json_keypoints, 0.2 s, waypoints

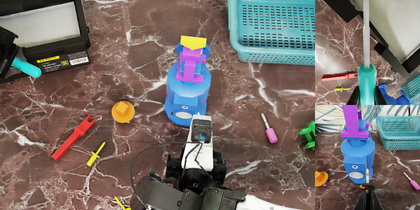R 246 -68 168, 91 -11 -39, -11 -99 1, 9. L 406 293 177, 27 -22 -94, 83 -44 34, 21. Camera 7 -2 857, 41 1 -91, 0 -100 -1
{"right": {"points": [136.2, -54.9, 215.1, 247.4, -53.4, 167.8, 244.1, -82.2, 167.9]}, "left": {"points": [373.8, 319.2, 289.6, 422.6, 283.8, 183.9, 389.0, 301.8, 170.1]}}

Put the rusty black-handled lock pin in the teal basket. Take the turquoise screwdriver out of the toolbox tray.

{"right": {"points": [282.0, -155.1, 293.8, 363.4, -173.0, 206.9, 360.6, -192.5, 210.6]}, "left": {"points": [314.8, 333.9, 265.9, 318.2, 285.0, 155.9, 314.5, 303.5, 149.3]}}
